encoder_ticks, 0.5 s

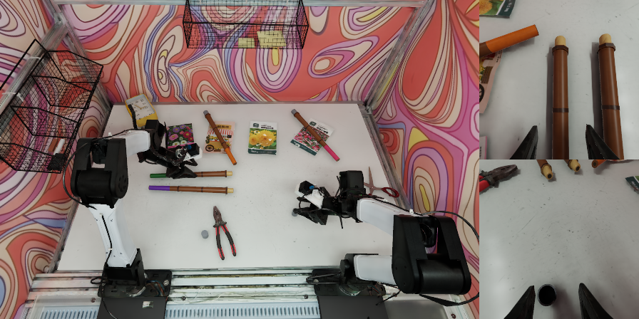R joints -1 75 22 -13 -46 -60, 227 -188 49, 30 72 -63, 93 -37 3, 43. L joints -3 116 73 -42 45 84, 367 169 47, 4 -71 -70, -100 -4 -1, 44. Camera -144 14 854, 57 -1 -82, -1 -100 1
2042,2904,2296,1903,1519,1366,43,2017,3364,2873,1571,2554,3008,44

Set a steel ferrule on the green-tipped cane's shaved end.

2041,2899,2286,1891,1501,1356,44,2018,3363,2870,1569,2551,3007,44
